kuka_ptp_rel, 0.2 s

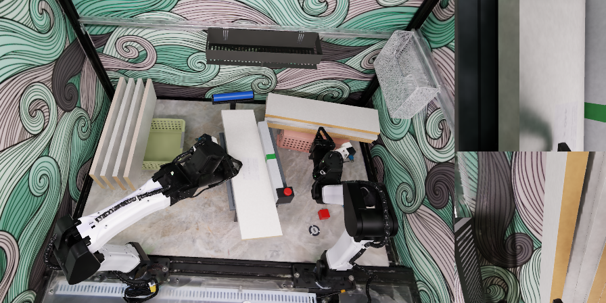R joints 3 102 34 67 6 90, 464 -302 186, 100 -7 -1, -1 0 -100, 29. L joints -47 76 67 -29 0 -70, 267 6 260, 52 -59 -62, 13 -66 74, 36. Camera -122 28 1000, 51 0 -86, 4 -100 2

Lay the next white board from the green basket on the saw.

R: GRIP(29.7)
L: PTP_REL {A1 -1.19, A2 2.69, A3 7.65, A4 -10.93, A5 -2.17, A6 3.55}
L: GRIP(50.4)
